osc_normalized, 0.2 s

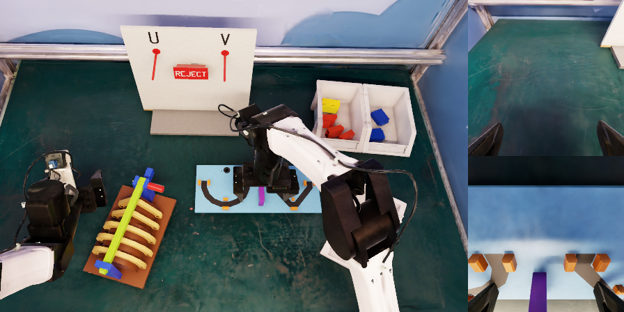R 348 -108 20, -20 -1 -98, -1 -100 1, 96. L 376 319 65, 88 11 -47, 11 -99 -2, 97. Camera -2 -3 859, 48 -4 -88, -2 -100 3

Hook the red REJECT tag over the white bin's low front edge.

[-0.001, -0.004, 0.154, -0.007, -0.011, -0.002, -1.00, 0.000, 0.000, 0.000, 0.000, 0.000, 0.000, -1.00]
